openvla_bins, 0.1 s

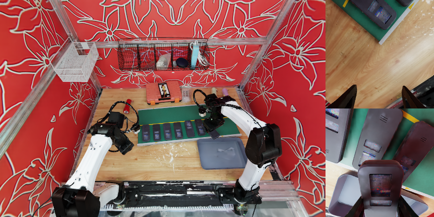R 282 121 862, 3 61 79, 86 -42 29, 47. L -194 191 772, 10 44 89, 70 60 -37, 66. Camera 864, -2 -61 -79

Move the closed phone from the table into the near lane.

138 123 132 128 134 136 10 128 128 128 128 128 128 184
